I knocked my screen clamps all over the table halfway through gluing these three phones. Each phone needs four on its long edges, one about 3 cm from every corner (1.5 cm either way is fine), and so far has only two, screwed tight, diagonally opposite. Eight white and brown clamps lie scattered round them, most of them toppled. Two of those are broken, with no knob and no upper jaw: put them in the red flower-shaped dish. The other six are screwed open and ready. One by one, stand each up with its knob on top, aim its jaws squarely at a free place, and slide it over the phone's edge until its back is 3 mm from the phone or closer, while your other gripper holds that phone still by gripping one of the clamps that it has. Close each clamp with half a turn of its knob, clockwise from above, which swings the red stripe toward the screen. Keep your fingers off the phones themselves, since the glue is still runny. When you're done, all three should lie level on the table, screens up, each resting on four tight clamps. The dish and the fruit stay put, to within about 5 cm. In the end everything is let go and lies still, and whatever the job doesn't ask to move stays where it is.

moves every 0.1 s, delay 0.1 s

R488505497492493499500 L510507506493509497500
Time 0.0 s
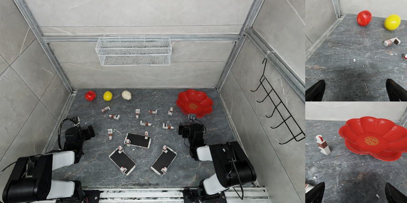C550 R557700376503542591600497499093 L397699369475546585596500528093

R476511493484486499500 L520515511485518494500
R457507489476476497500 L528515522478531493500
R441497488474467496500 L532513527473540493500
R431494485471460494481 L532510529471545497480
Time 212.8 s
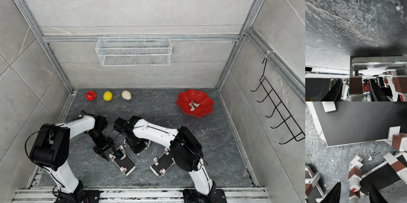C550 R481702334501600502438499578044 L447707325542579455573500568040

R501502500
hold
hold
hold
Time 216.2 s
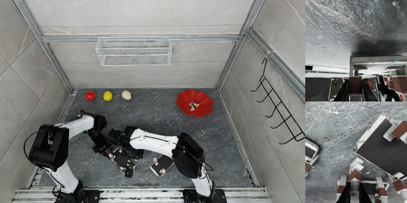C550 R480700325506599512401504514014 L447706325543578455573498568017

R502506501501499497490
R502505501
hold
hold
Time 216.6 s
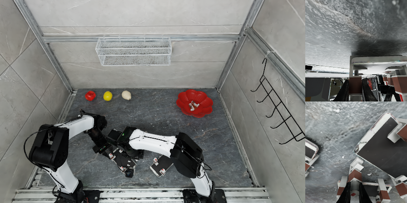C550 R481701326508599513401506513014 L447706325543578455573498568017

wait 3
R496498497498500502490
R493498494497499503490
R491497492495499505490
R488497491494499506490
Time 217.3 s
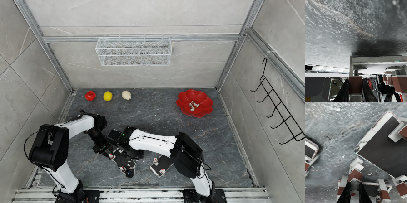C550 R481701326508599513401506513014 L447706325543578455573498568017

R487496489493498506490
R487496489493498506490
R487496489493498507490
R486496489493499507490
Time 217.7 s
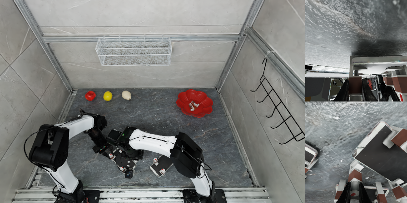C550 R479702323505600507401504512014 L447706325543578455573499568017

R486496490493499507490
R486495490493499507490
R487495491494499506490 L500500502
R488495492495500506490 L501500503
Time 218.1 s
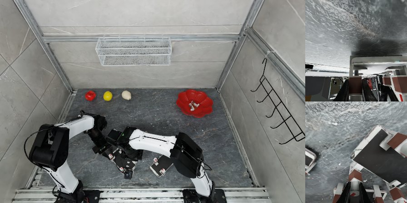C550 R478702322503600504401502511014 L446706325543578454573500568017

R491497493495500505490 L501500503
R493498493495500504490 L501500503
R493498492495500503490 L501500503
R493498493496500503490 L501500503
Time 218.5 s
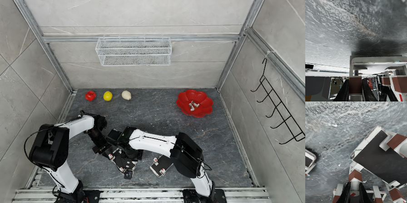C550 R478702322503600504401502511014 L446706325543578454573500568017

R493498493496500504490 L501500503
R492498494496500504490 L501500503
R493498493496500504490 L501500503
R494498494496500503490 L501500503
R496498496 L501500502
R498498499
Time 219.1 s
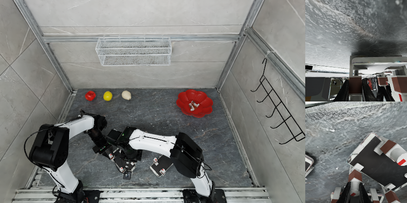C550 R477702320499600499401499511014 L447706325543578455573499568017

R499498501
R500498502
R500498503
R500498503
R500499502
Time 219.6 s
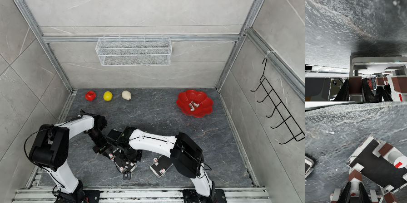C550 R476701320499600499401499511014 L447706326543578455573498568017

R500500502
hold
hold
R499500500500516500490
R498500500499532501490
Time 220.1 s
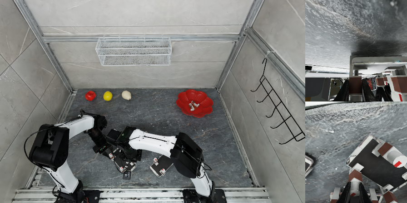C550 R476701320499600499401499513014 L447706326543578455573498568017

R498500500498552501490
R499501501498566501490
R499501501498575501490
R500501502498580501490
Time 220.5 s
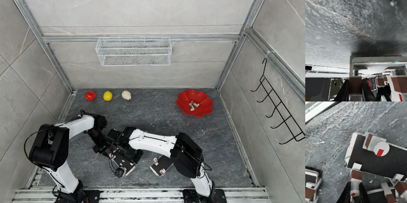C550 R476701320499600499421499561014 L447706326543578455573498568017

R500501502498582501490
R500501502498583501490
R500501502498584501490
R500501502498584501490
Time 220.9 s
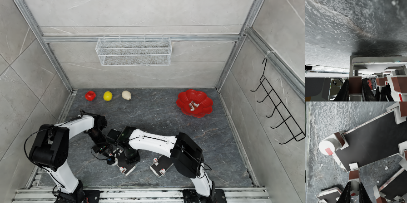C550 R476701320499600500486500599014 L447706326543578455573499568017

R501501501498584501490
R501501501498584501490
R502501501498584501490
R502501500498585500490
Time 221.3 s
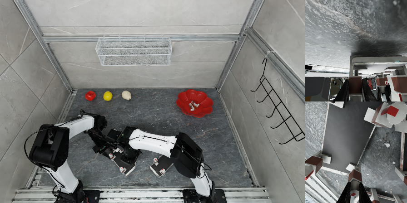C550 R476701320499600500560501580014 L447706325543578455573499568017

R503501500498585500490
R503501500498585500490
R503501500499573500490
R502500500499562500490
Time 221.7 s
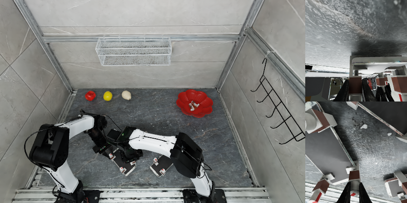C550 R476701320499600500599501515014 L447706325543578455573499568017

R501500500499541500490
R500500500499525500490
R500500500500513501490
R499500500500507501490
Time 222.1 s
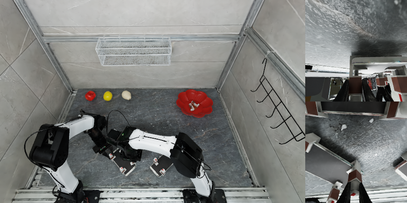C550 R476701320499600500599501483014 L447706325543578455573499568017

R500500500500505500490
R500501500500503500490
hold
hold
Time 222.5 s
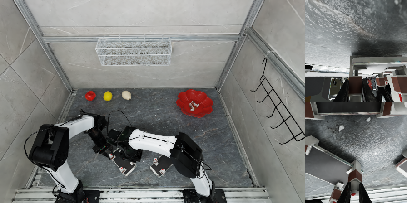C550 R476701320499600500598501480014 L447706325543578455573499568017

hold
R501500500500510500490
R502500499499520500490
R502501499499526500490
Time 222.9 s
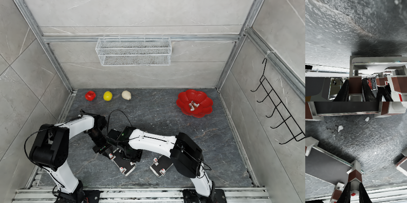C550 R476701320499600500596500473014 L447706325543578455573499568017

R502501499499527500490
R501501499499520500490
R500500500500512500490
R500500500500507500490
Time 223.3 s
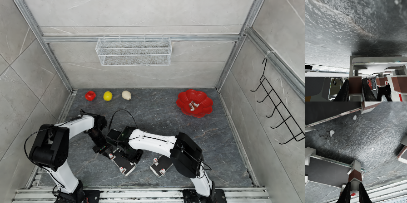C550 R476701320500600500589500454014 L447706325543578455573499568017

R500500500500504500490
hold
hold
hold
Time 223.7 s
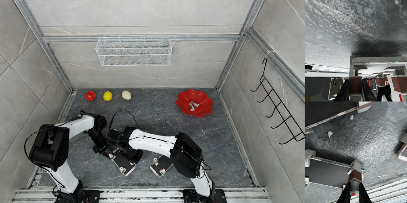C550 R477701320500600500587500451014 L447706325543578455573499568017

R500500501501486500490
R499500501501470500490
R499500500501451500490
R498500500502437500490
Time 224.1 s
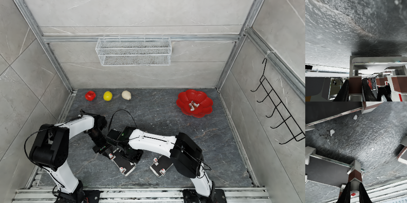C550 R476701320500600500595500467014 L447706325543578455573499568017

R498500500502428501490
R498500499502423501490
R498500499502421501490
R498500499502420501490
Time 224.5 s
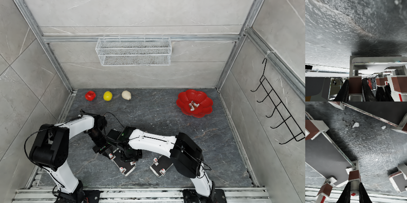C550 R476701320500600500595500532014 L447706325543578455573499568017

R498501499502419501490
R498500498501419501490
R498500498501419501490
R498500498501419501490
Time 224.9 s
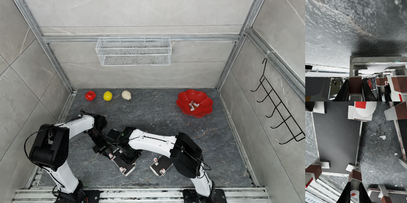C550 R476701320500600500548500588014 L447706325543578455573499568017

R499500498501419501490
R500501497501419501490
R500501497501419501490
R500500497501419501490
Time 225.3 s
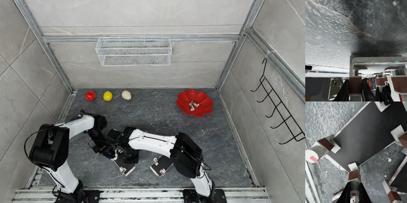C550 R476701320500600500477500597014 L447706326543578455573499568017

R500501497501419501490
R501500497500418500490
R501500497500429500490
R501500497500440500490
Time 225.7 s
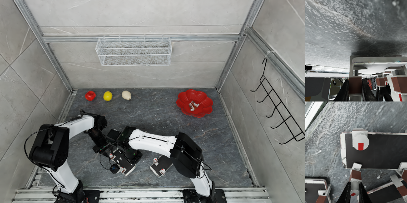C550 R476701320499600500418500557014 L447706326543578455573499568017

R500500498500459501490
R500500499500474501490
R500500499499485501490
R500501498499491500490
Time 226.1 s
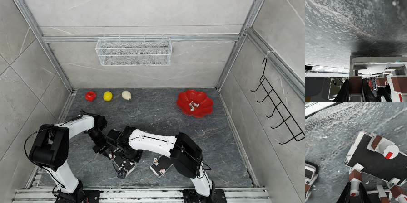C550 R476701320499600500405499530014 L447706326543578455573499568017

R500501498499494500490
R501500498499496500490
R501500498499496500490
R501500498499497500490
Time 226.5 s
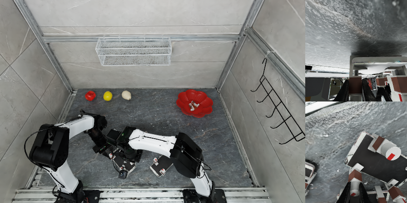C550 R476701320499600500404499527014 L447706326543578455573499568017

hold
hold
hold
hold
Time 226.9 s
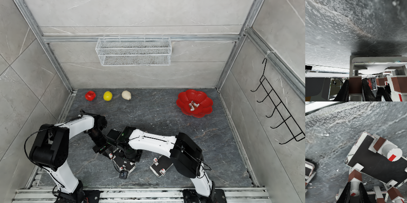C550 R476701320499600500403499525014 L447706326543578455573499568017

hold
hold
hold
hold
hold
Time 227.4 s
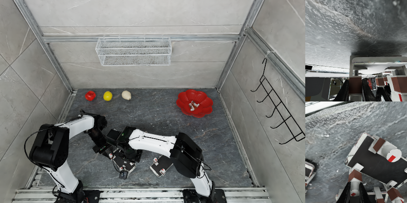C550 R476701320499600499403499525014 L447706325543578455573499568017

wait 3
R501498500501497498490
R501496499501493496490
R498496499501491497490
R496496499502489497490
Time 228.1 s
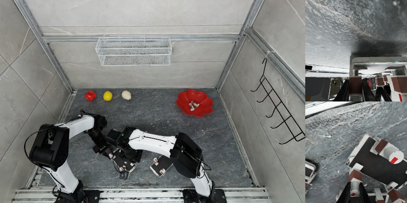C550 R476701319500600498402500522014 L447706325543578455573499568017

R495499501502492499490
R495501502502494499490
R495501502501496500490
R495501502501497500490
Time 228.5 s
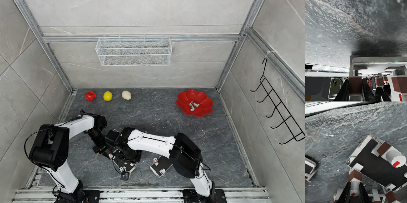C550 R476701319501600499401501516014 L447706325543578454573499568017

R495501502
R495501502
R495501502
R496500502
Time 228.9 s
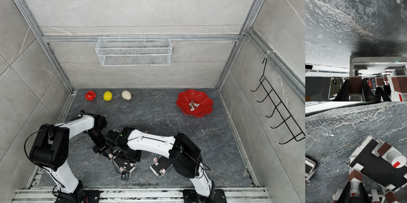C550 R476701319501600499401501515014 L447706325543578454573499568017

R497500501
R498499501
hold
hold
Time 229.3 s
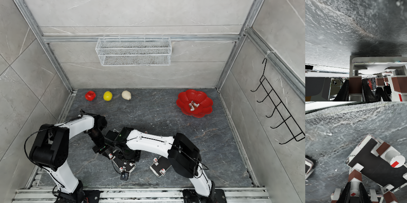C550 R475702319501600499401501514014 L446706325543578454573500568017

hold
hold
R499499499500516501490
R497499498499532501490
R498499499499552501490
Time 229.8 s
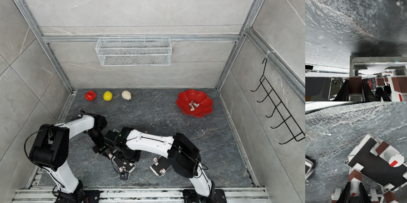C550 R475701319501600500403501523014 L446706325543578454573500568017

R498499499499566501490
R498499500499575501490
R498499500500580501490
R499499500500583501490
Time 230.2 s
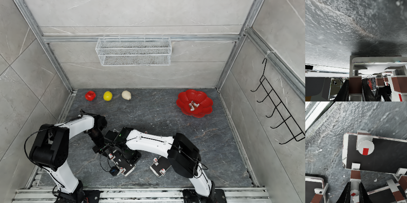C550 R475701319502600500435501576014 L447706325543578454573499568017

R499500500500584501490
R499500500499584501490
R499500500499585502490
R500500500499585502490
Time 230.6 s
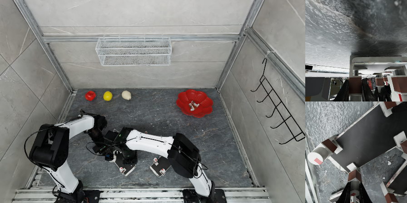C550 R475701319502600500507499600014 L447706325543578455573499568017

R501500500499585501490
R501500499499585501490
R502500499499585501490
R502500499500586501490
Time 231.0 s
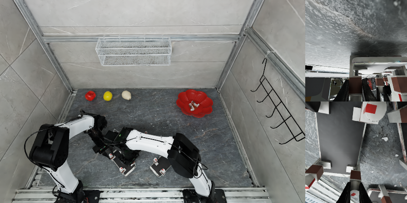C550 R475701320502600500576498565014 L447706325543578455573499568017

R502500499499586501490
R502500499499574501490
R502500499499563501490
R501500499499542501490
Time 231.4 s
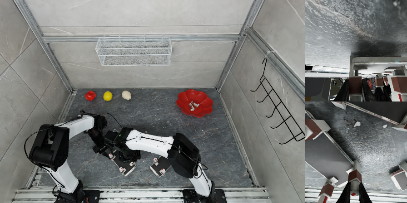C550 R475701320502600500600498500014 L447706325543578455573499568017

R500500499499526501490
R500500499499514501490
R500500499500509501490
R500500499500506501490
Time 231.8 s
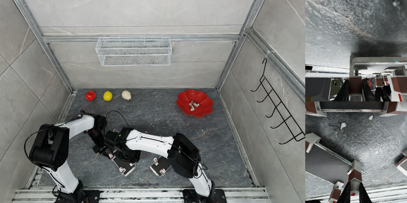C550 R475701319502600500598498481014 L447706326543578455573499568017

R500500500500505501490
R500500501500503501490
hold
hold
